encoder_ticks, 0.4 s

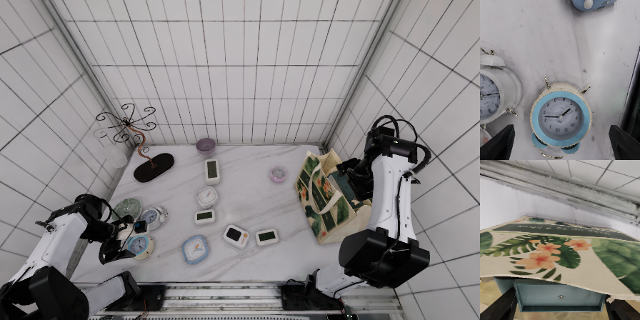R joints -24 94 105 -87 1 49, 294 -439 253, 21 -11 -97, -94 -29 -17, 84. L joints 28 70 47 -73 19 107, 160 327 93, 6 -34 -94, -98 -20 1, 91. Camera -54 -59 800, 65 0 -76, 0 -100 0
1772,3113,3244,1054,2054,2609,84,2363,2842,2577,1218,2264,3262,91

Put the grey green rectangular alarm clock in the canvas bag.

1786,3138,3212,1051,2114,2639,62,2363,2842,2577,1218,2264,3262,93
